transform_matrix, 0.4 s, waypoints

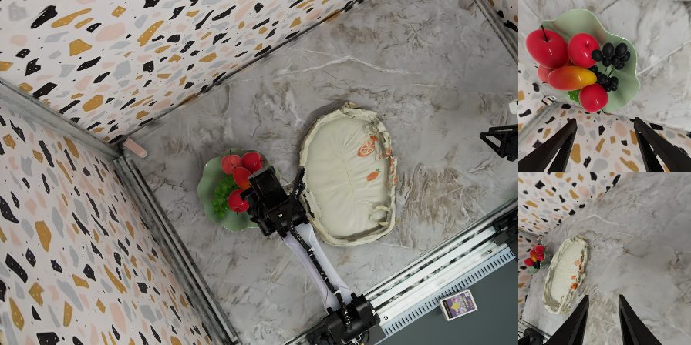R 260 -260 172, 68 34 -65, -4 -86 -50, 38. L 401 352 148, 24 25 -94, -97 -3 -25, 75. Camera 335 385 1430, 11 -7 -99, -50 -86 0
right matrix: 0.729 -0.042 0.684 0.260 -0.370 -0.865 0.340 -0.260 0.577 -0.501 -0.646 0.172; gripper: 0.038
left matrix: 0.087 -0.967 0.238 0.401 -0.969 -0.027 0.246 0.352 -0.232 -0.252 -0.940 0.148; gripper: 0.075

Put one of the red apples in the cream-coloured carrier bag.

right matrix: 0.728 -0.042 0.684 0.260 -0.370 -0.865 0.340 -0.260 0.577 -0.501 -0.645 0.172
left matrix: -0.021 -0.959 0.283 0.417 -0.978 0.078 0.193 0.362 -0.207 -0.272 -0.940 0.152; gripper: 0.077
